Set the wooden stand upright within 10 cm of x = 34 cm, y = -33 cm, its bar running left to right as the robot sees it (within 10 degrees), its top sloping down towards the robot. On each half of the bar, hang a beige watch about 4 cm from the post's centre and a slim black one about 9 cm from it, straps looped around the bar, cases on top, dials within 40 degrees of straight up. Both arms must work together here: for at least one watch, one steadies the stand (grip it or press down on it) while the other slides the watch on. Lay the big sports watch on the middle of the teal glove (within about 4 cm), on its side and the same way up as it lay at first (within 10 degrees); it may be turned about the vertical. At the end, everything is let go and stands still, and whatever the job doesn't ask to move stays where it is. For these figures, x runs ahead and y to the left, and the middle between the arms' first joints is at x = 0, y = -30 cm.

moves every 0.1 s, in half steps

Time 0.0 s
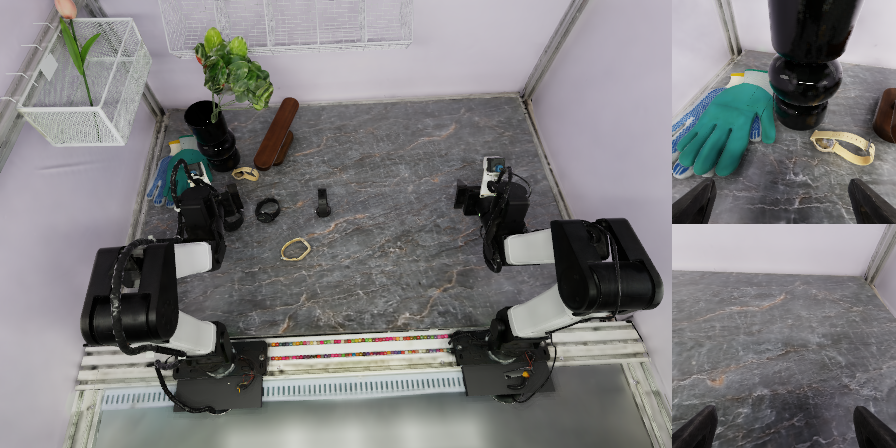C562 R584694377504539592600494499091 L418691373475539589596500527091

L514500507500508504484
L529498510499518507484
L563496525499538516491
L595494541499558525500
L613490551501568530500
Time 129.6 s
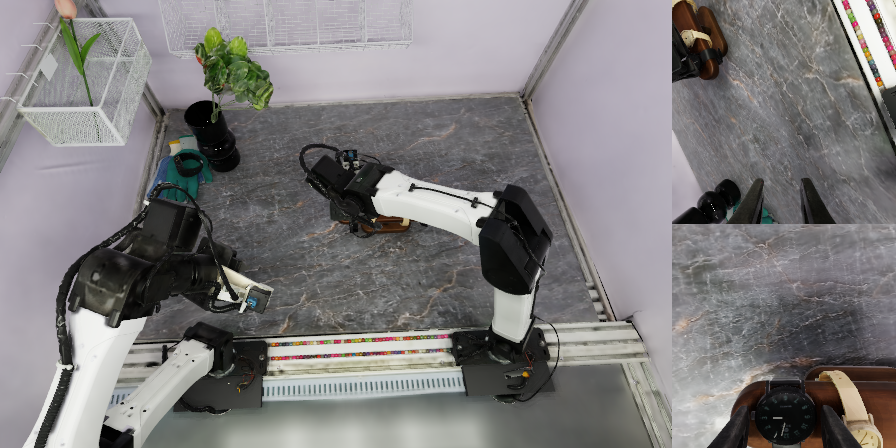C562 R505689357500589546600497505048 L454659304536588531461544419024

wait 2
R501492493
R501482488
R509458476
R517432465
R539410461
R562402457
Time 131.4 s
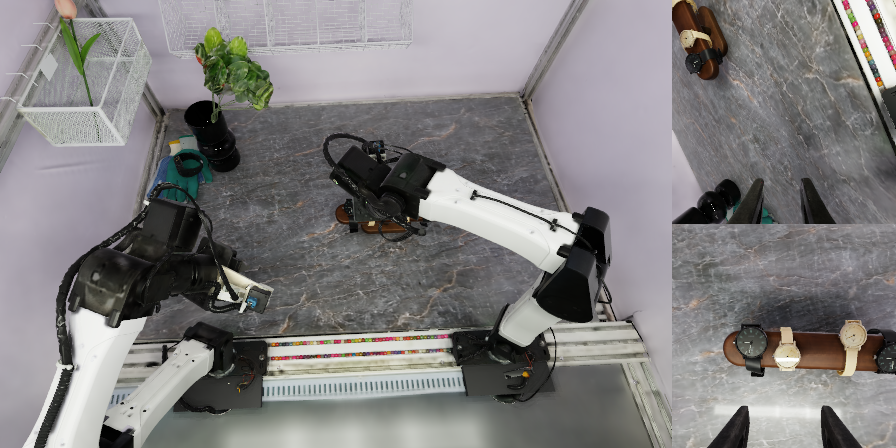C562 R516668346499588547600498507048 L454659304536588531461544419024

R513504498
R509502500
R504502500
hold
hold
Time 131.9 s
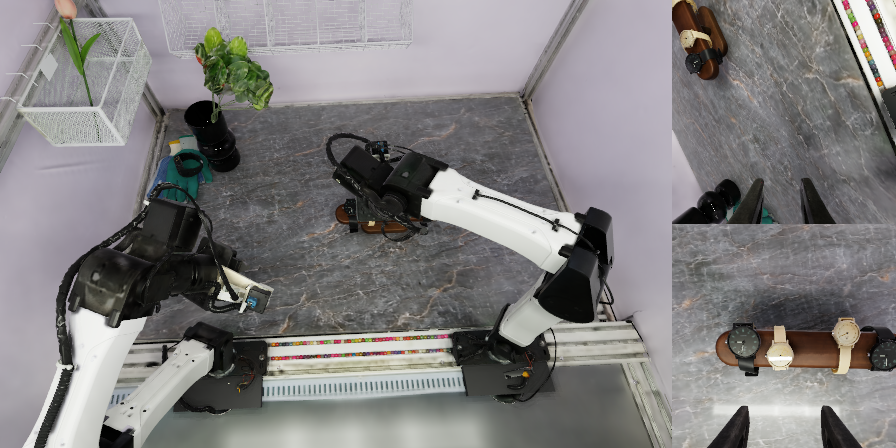C562 R518668346500589546600497505048 L454659304536588531461544419024

hold
L495504513501490497524
L491510528503480496524
L480520560507456492513
L471522589514436487500
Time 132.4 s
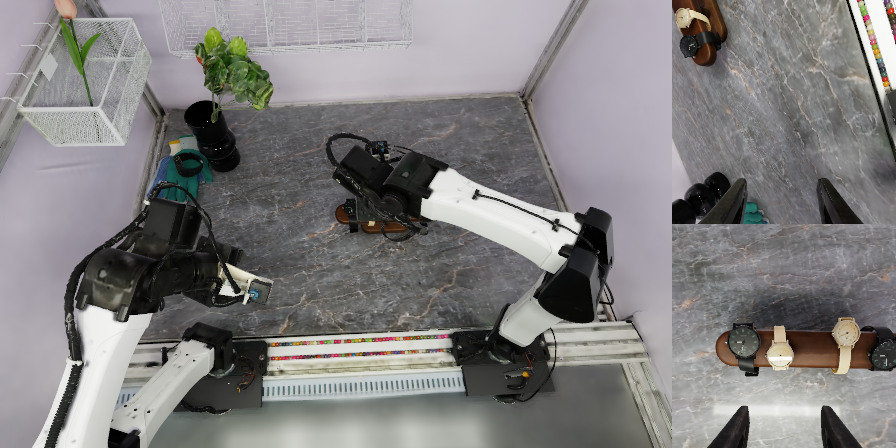C562 R518668346500589546600497505048 L452662307533588534472543414047

L458524611519420484500
L450520623523414483500
L444514629525412479500
L439512633526410476500
L434512636526410475500
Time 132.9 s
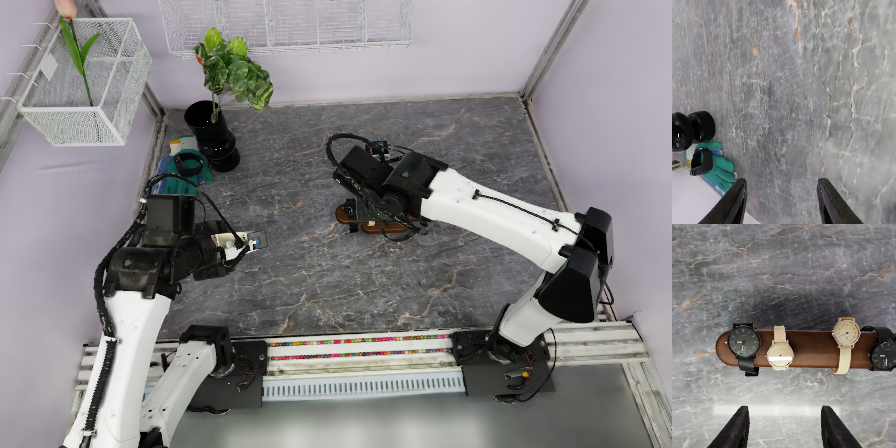C562 R518668346500589546600497505048 L442671325518583552523548415048

L429512635527412474500
L425508635529412473500
L421504633533412471500
L419502632535414470500
L415500629537414471500
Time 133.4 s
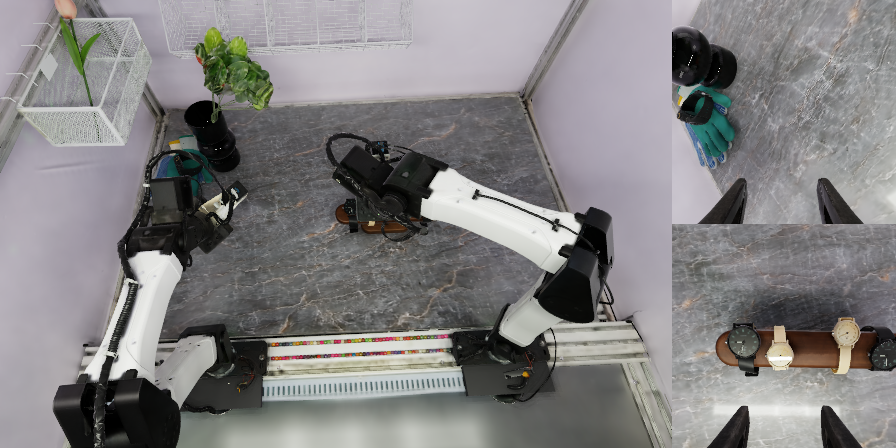C562 R518668346500589546600497505048 L430679344502579561565545439048

L412498626542414471500
L411498624544414470500
L408500623546414471500
L407498622548414471500
L406494618552416473500
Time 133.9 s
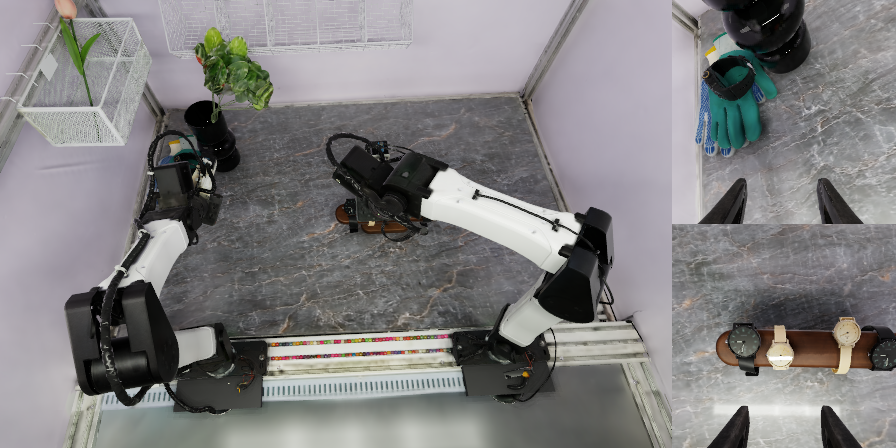C562 R518668346500589546600498505048 L415689364482573566594533489048

L403486617554418474500
L409474612559426479500
L415464609558432483500
L428460592554442488500
L436462579549450490500
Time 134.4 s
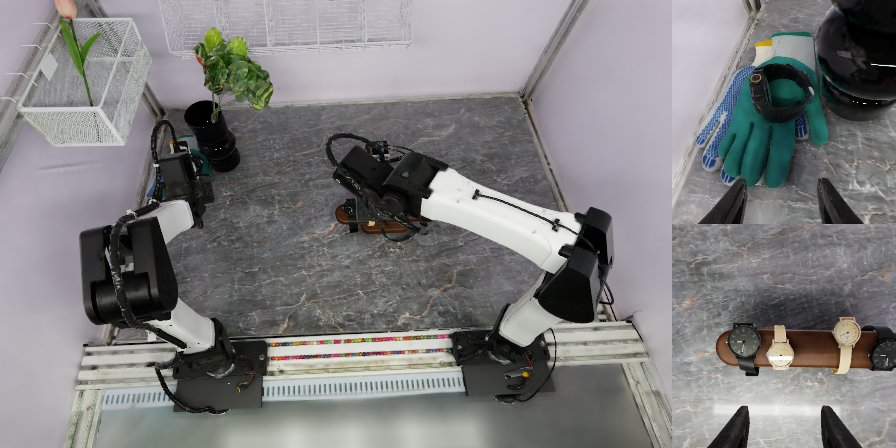C562 R518668346500589546600498505048 L403695379464564569593519531048

L449462560541462494500
L458464547534470497500
L470464534527478501500
L476464529521484503500
L480466527518488505500
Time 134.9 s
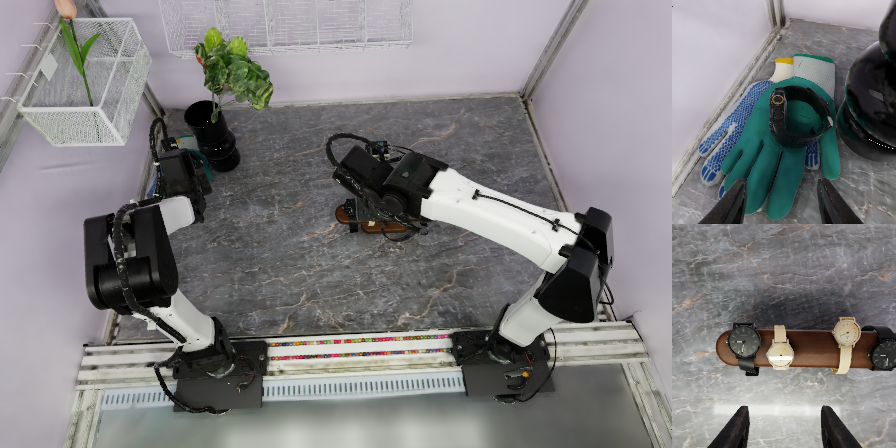C562 R518668346500589546600498505048 L399694383458558570589512543048

L483468524516490506500
L483470524513492505500
L484472523513492505500
L487476519511494504500
L492486511508496503500
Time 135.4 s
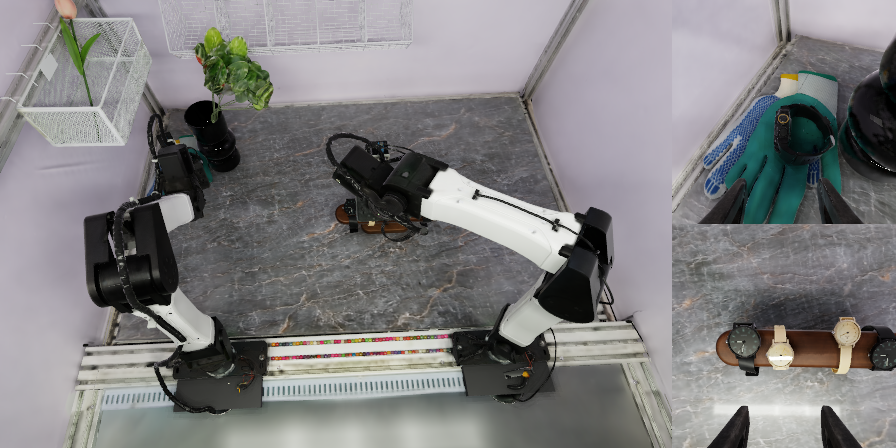C562 R518668346500589546600498505048 L397691385455554572588511547048

L495496504
hold
hold
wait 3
L507492483497500499500
L514484469495500498500
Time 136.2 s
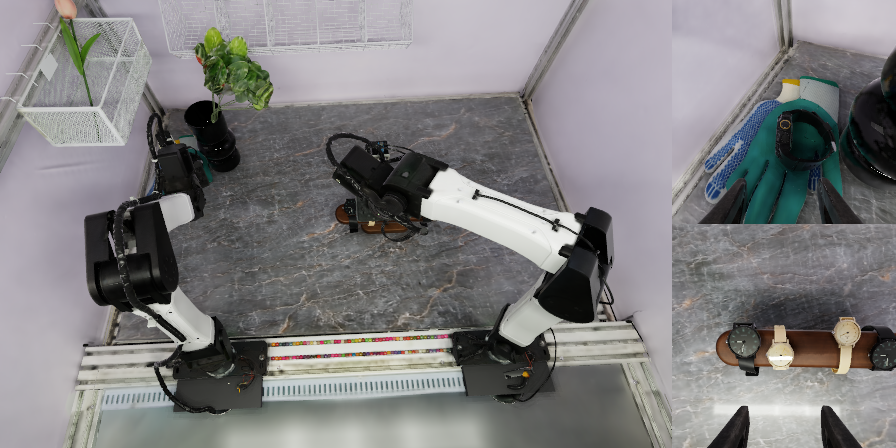C562 R518668346500589546600498505048 L396690386454552572587510548048

L531462434489500496500
L545442403486500493500
L551436387483500493500
L552448387479502492500
L546482396472500491500
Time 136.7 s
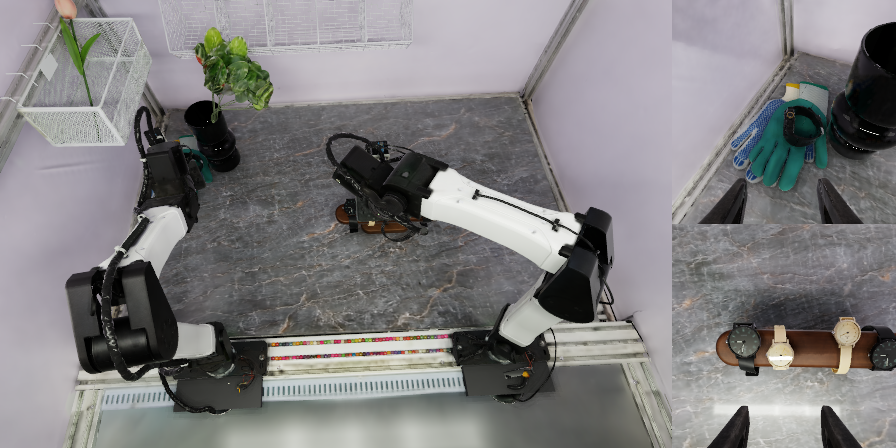C562 R518668346500589546600498505048 L402673373455552572587508548048

L540506403467500491500
L530520424471500494500
L523514441478500495500
L514508460486500498500
L510504471490500498500
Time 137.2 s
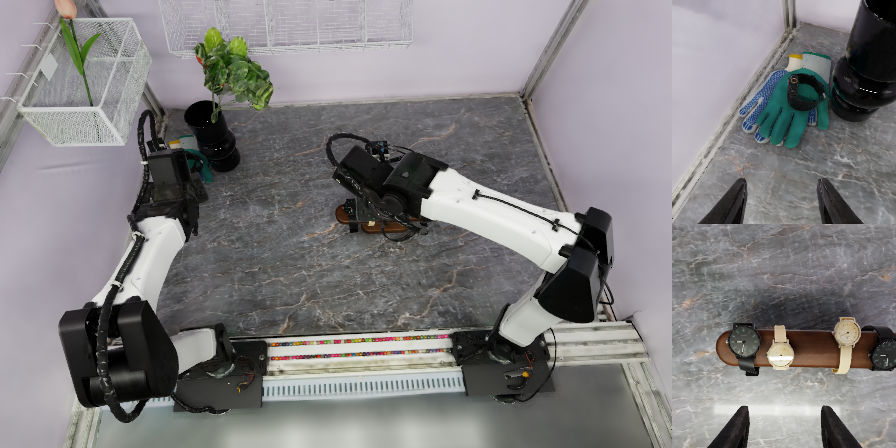C562 R518668346500589546600498505048 L406674363457562566587511547048

L508500480493500499500
L508498485
L507494488
L508492489
L506490490
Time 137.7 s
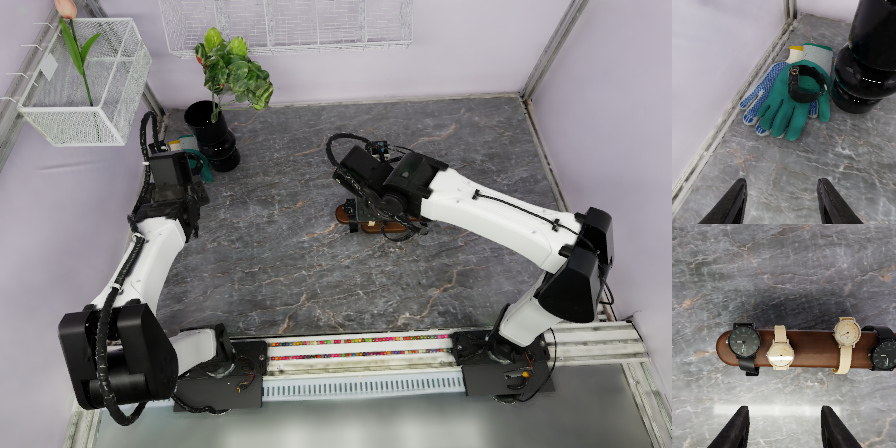C562 R518668346500589546600498505048 L407675361457564564587512547048

L504492494
L501496497
hold
hold
hold
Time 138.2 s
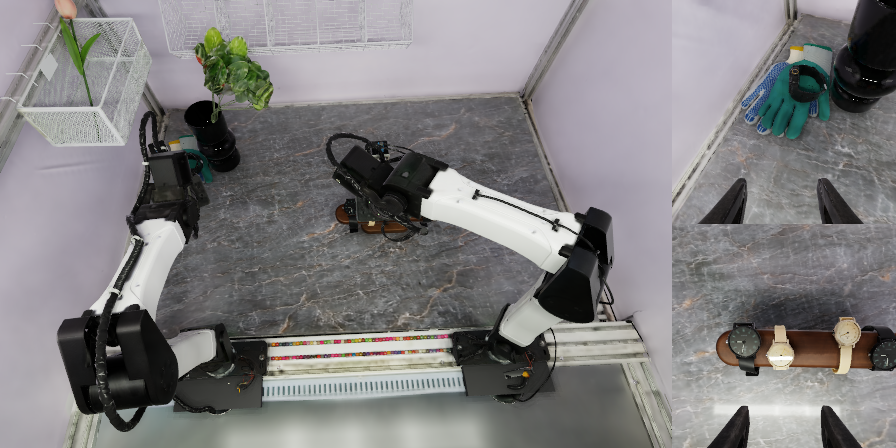C562 R518668346500589546600498505048 L407674360457564564587512547048

hold
hold
hold
hold
hold
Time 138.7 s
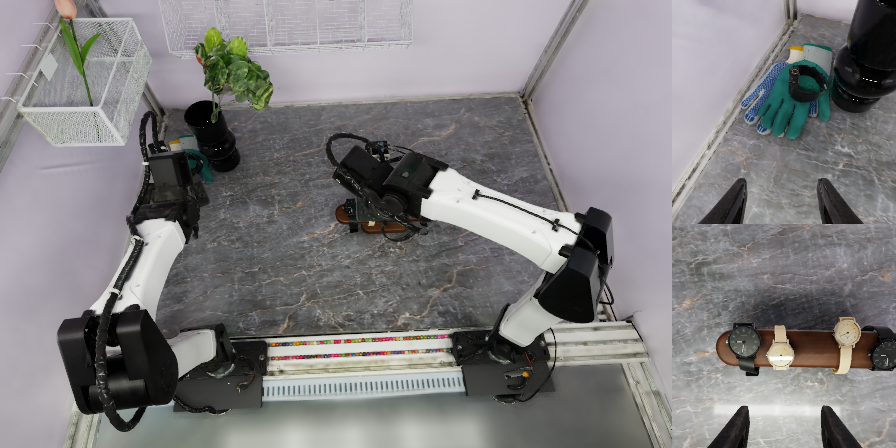C562 R518668346500589546600498505048 L407674360457564564587512547048

hold
hold
hold
hold
hold
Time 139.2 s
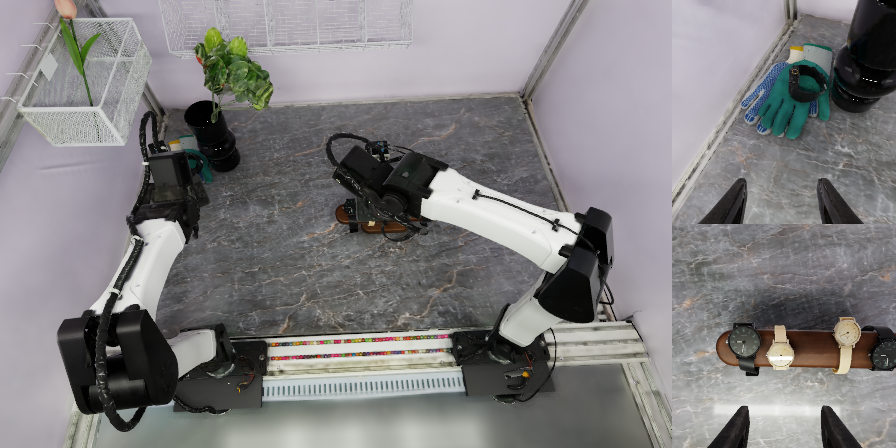C562 R518668346500589546600498505048 L407674360457564564587512547048

done
